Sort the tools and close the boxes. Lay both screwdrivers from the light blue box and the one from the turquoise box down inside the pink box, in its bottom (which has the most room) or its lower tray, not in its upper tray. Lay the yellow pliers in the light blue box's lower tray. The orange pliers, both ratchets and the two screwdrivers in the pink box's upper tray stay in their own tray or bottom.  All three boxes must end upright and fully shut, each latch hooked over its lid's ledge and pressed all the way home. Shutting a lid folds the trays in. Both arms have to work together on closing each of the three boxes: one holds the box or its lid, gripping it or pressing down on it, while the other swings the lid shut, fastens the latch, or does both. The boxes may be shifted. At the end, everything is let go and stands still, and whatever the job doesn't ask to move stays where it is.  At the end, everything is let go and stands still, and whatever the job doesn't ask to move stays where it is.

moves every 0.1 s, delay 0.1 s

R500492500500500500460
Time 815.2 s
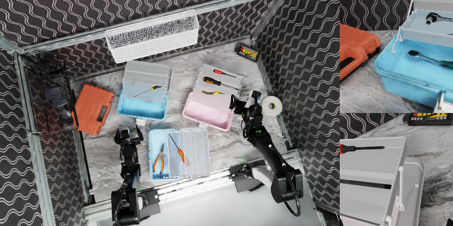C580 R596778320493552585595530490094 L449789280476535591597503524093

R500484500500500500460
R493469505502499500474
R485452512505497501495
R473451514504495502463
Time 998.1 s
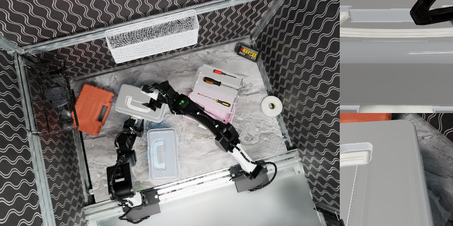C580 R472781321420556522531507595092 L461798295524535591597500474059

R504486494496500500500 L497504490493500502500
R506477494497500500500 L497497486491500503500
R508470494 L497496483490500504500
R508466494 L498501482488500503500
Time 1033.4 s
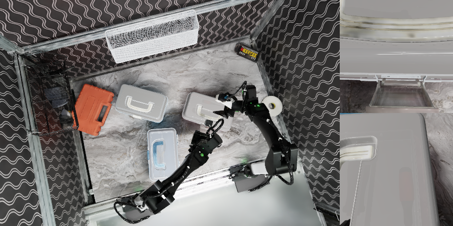C580 R565781310424562517529510595077 L549788274515582555596501473038

R500502500 L500501500500500500490
R500502500 L500501500499500500490
R500502500 L500501500499500500490
L500501500500500500491
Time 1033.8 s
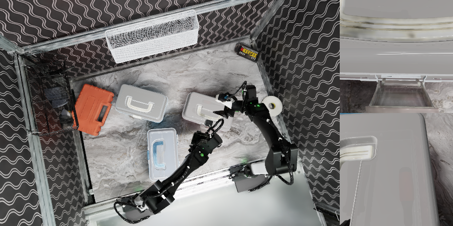C580 R565781310424562517529510595077 L549788274515582555596501473025

R500502500 L501501499500500500495
R500502500
R500502500
R500502500
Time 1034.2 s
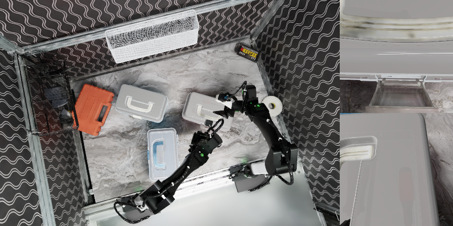C580 R565781310424562517529510595077 L549788274515582555596501473019

R500502500
R500502500 L501498503500501500500
R500502500 L503494507
R500502500 L504492512
R500502500 L507488516
R500502500 L507493519
R500502500 L504500519498501502500
R500502500 L501504514497501502500
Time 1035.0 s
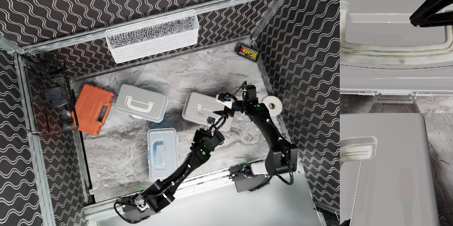C580 R565781310424562517529510595077 L551784278517581556596499473019

R500502500 L501504510497502502500
R500502500 L500502505497502501500
R500502500 L500500504
L500490503
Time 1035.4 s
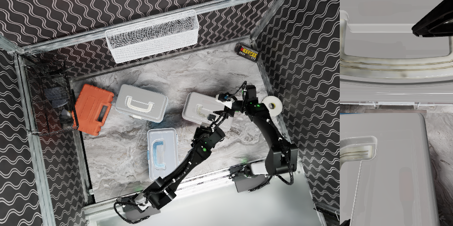C580 R565781310424562517529510595077 L552784281516582555596500472019

R500502500 L499481502
R500502500 L500478505
R500502500 L500482507
R500502500 L499493508
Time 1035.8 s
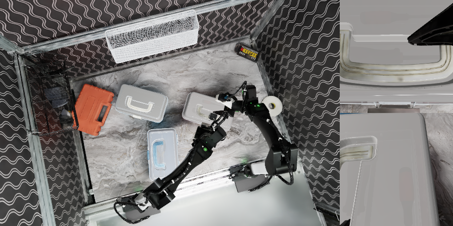C580 R565781310424562517529510595077 L553778282517582555596500471019

R500502500 L499501509
R500502500 L499511507
R500502500 L500517505498501502500
R500502500 L500520504
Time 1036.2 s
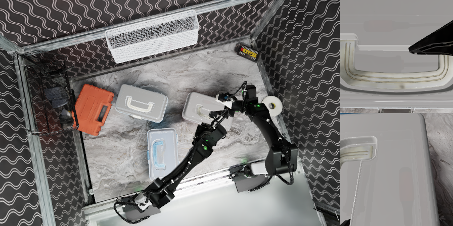C580 R565781310424562517529510595077 L552778283516582555596500472019

R500502500 L500523503
R500502500 L500529504
R500502500 L501531505
R500502500 L502532506
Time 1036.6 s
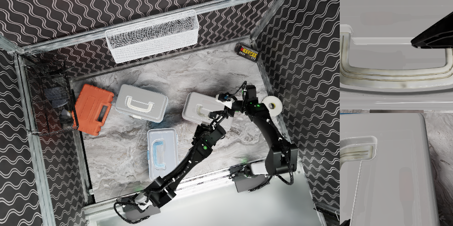C580 R565781310424562517529510595077 L552782283516582555596500471019

R500502500 L502535507
L502529506
R500502500 L501520506
R500502500 L500506504
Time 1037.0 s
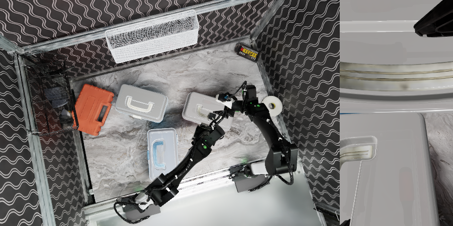C580 R565781310424562517529510595077 L552788283515583554596501471019

R500502499 L499499502
R499502498 L497494496
R499502496 L495489490
R498502494 L493494483501500499540
R498502492 L492496478504500498540
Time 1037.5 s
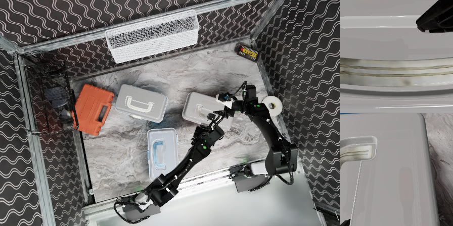C580 R565781310424562517529510595077 L551789281515583553596502471036

R498502493 L495502482507499497526
R498502493 L500504492509499495500
R498502494 L503503502510498494500
R498502494 L503500506510498494500
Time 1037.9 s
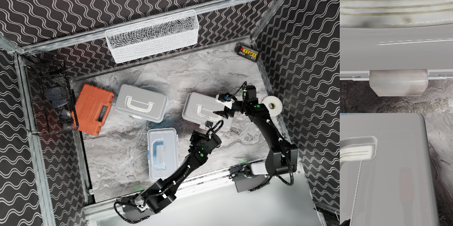C580 R565781309424562517529510595077 L549794274515582555595503469062

R498502494 L504495508511498494500
R498502494 L505493509511498493500
R498502494 L506492510510499494500
R498502494 L506493510510499494500
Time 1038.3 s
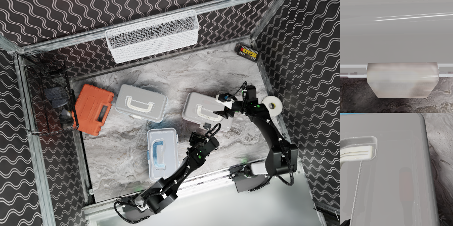C580 R565781309424562517529510595077 L548798274516579560596503471062

R498502494 L506493510509499495500
R498502494 L504494508508499496500
R498502494 L504493506506499497500
R498502494 L503493505504500498500
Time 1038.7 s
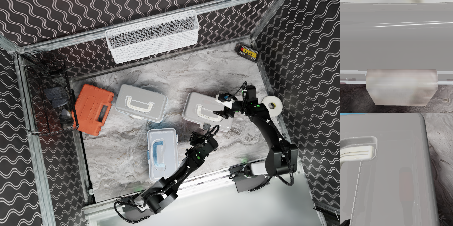C580 R565781309424562517529510595077 L549798276519574565596500472062

R498502494 L502494504503500499500
R498502494 L501495503
R498502494 L500495503
R498502494 L500496502
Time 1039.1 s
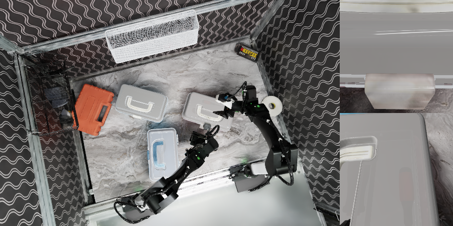C580 R565781309424562517529510595077 L550797276519573566596500472062

R498502494 L500497501
R498502494 L500497501
R498502494
R498502494
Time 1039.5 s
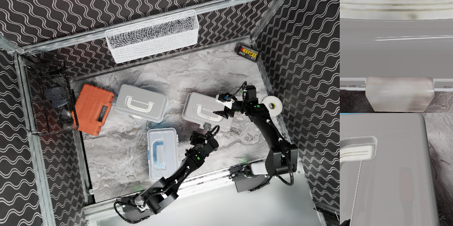C580 R565781309424562517529510595077 L550797277519572567596501472062

R498502494
R498502494
R498502494
R498502494 L502500506
R498502494 L503503511
R498502494 L505504515
R498502494 L507505518
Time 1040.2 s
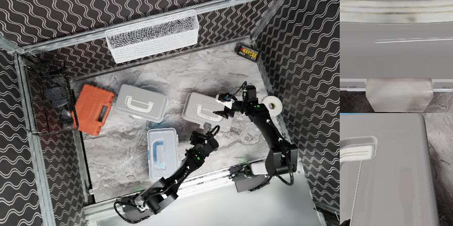C580 R565781309424562517529510595077 L550796277520571567596501471062

R498502494 L506508516
R498502494 L504512510
R498502494 L503512505
R498502494 L504511504498501500493
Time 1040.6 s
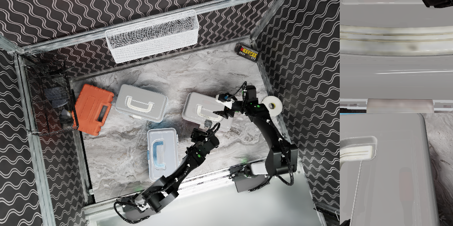C580 R565781309424562517529510595077 L551795280519570568596501472062

R498502494 L504510504498501500493
R498502494 L504510504498501500486
R498502494 L503509503498501500486
R498502494 L502505503499500500486
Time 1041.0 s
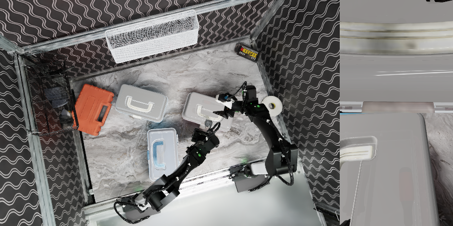C580 R565781309424562517529510595077 L551797281519571568596501471049

R498502494 L501503502499500499487
R498502494 L501502502499500499493
R498502494 L501502502500500499493
R498502494 L502505504499500500493
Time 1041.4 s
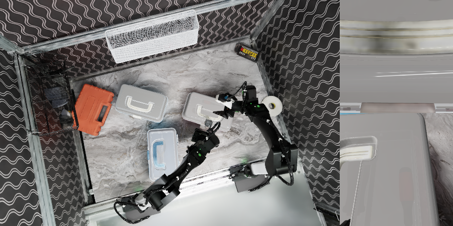C580 R565781309424562517529510595077 L551797281519572567596501471047

R498502494 L502507506498500500490
R498502494 L502507506
R498502494 L503509508503500498490
R498502493 L503510509507500497490
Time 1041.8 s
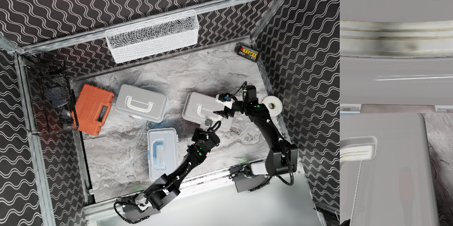C580 R565781310424562517530510595077 L551797281519573566596501472047

R497502493 L504511510513500495490
R497502493 L505511511518501493490
R496502492 L504510510522500492490
R496502491 L504508509523500492490
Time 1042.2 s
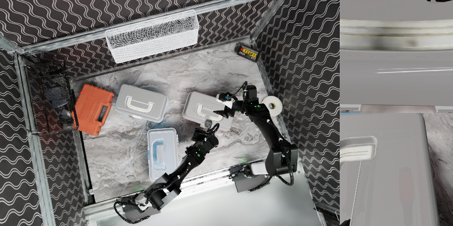C580 R565781310424562518531510595077 L552798283522563575596501471047

R496502491 L503507508523500492490
R496503491 L502505506522500492490
R496502491 L501505504516500494490
R495502491 L500504501509500497490
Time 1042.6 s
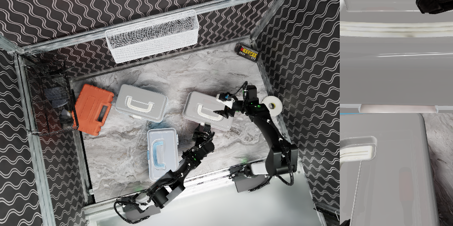C580 R565781310424562519531510595077 L552799285525545585596501471047

R495503490 L500505500504500498490
R495502490 L500505499
R495503490 L500505499
R495503490498498499500 L500505499
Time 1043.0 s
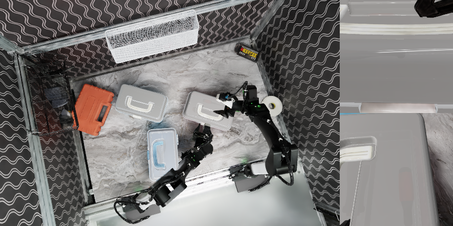C580 R565781310424562519531509595077 L553799285526541588596501471047

R495503490498498499500 L499505499
R495503490498498499500 L499505499
R495503490498498499500 L499505499
R495503490498498499500 L499505499
R495503490498498499500 L499505499
R495503490498498499500 L499505499
R495503490498498499500 L499505499
R498501495498498499490 L500502499
R500500500498498499490 L499500500
R500500500498498499517 L500500500500500499514
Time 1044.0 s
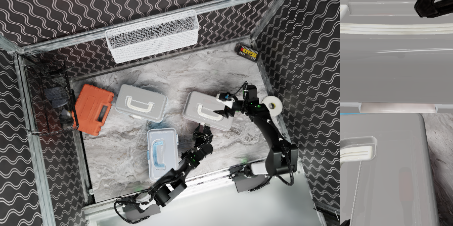C580 R565781311424563518531510595076 L553799285526540588596501471047

R499500499498498500517 L500500499500500499514
R499500498499499500513 L499500499500500500511
R500497504503499499500 L499497498
R501497504504499499500 L500496498
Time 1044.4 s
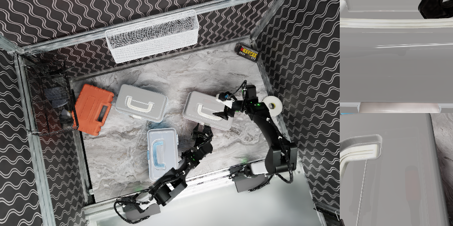C580 R565782309423563514530515594092 L553800286526541587596500471059

R501497504504499499500 L500496497
R502490504504499499500 L498495492498500500500
R504483503504499499500 L497495488495500501500
R506473503504499499500 L494492479491500503516
R507464504504500500500 L492487475488500503516
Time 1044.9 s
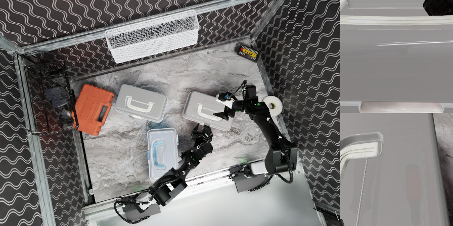C580 R566782308425565513529515594092 L552800285525543587596501471063

R506458506506500502500 L492486473488500503509
R504454508508500504500 L492491474488500503513
R503453510510500506500 L491498477489500504513
R502453511511501507500 L491500479490500505507
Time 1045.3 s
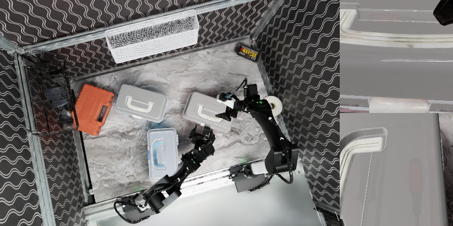C580 R568780306428569508529519594092 L551795280525550583596500471083

R501453512512501507500 L493497482491500504500
R500453513513501507500 L495493484493500502500
R498455514514500508500 L497491488495500501500
R498455515514500508500 L499489489496500500505
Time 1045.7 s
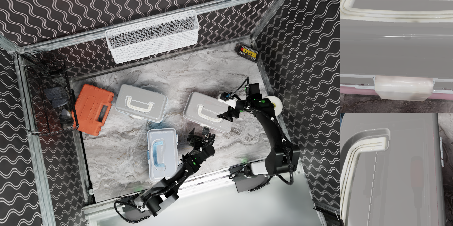C580 R569777305429570507530521593092 L549796276522558579596502471087

R498454515515500508500 L500487490496500500505
R498453515515500508500 L500486489496500499500
R498455516515500508500 L500486491
R497457517515501508500 L500488492
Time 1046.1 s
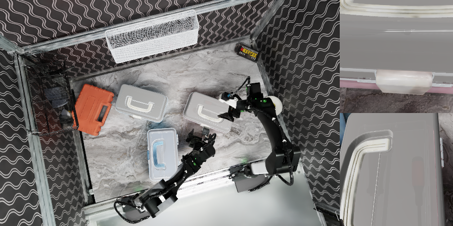C580 R570775305429570506529522593092 L548795275522561576596502471091

R497460517516501509500 L501490493
R497461518516501509500 L501490494
R497461518516501509500 L502489495
R497462518516501509500 L502489495
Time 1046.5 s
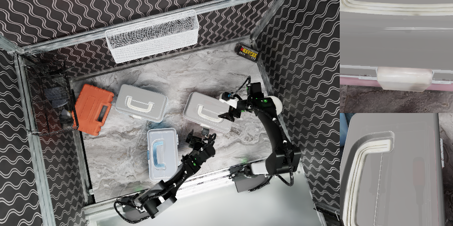C580 R570774304429570506529522593092 L548795274522562576596501471091

R496465517514500508500 L502489496
R495474514511500506500 L501493498
R496487510507500504500 L500497500
R498498505503500502500
